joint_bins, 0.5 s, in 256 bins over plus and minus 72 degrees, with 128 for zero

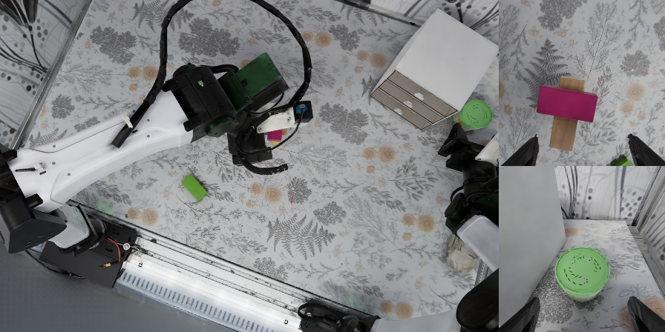R joints -20 118 53 42 -21 -9, 502 -430 58, 93 3 -37, 4 -100 0, 86. L joints -39 107 94 -59 10 23, 317 19 147, 15 -30 -94, -89 -45 0, 86. Camera 159 -21 768, 14 6 -99, 35 -94 0

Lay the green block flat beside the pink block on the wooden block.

128 128 128 128 128 128 239 115 80 61 147 111 81 236
